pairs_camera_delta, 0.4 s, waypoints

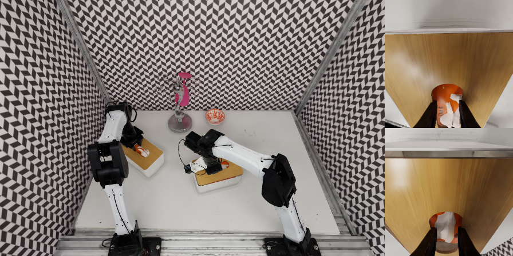R 93 175 865, 19 49 85, -27 -81 52, 28. L -272 92 946, 10 64 76, 62 -64 46, 28. Camera 890, -1 -63 -77

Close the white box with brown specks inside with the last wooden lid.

R: position x=-1 y=+1 z=-1 rotation rx=-0.4 ry=-0.5 rz=+0.4 grip=+9 | L: position x=-5 y=+3 z=+2 rotation rx=-0.4 ry=-0.8 rz=+0.6 grip=+9
